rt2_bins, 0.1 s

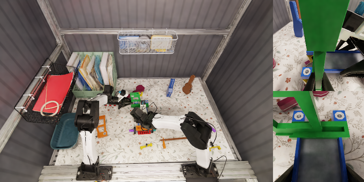R 349 13 56, 70 2 -71, 3 -100 0, 76. L 419 96 111, 3 -97 -23, -100 -3 0, 10. Camera -107 67 894, 63 -1 -78, -2 -100 0

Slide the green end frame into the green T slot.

0 128 128 128 128 128 128 155 128 123 128 128 128 128 255
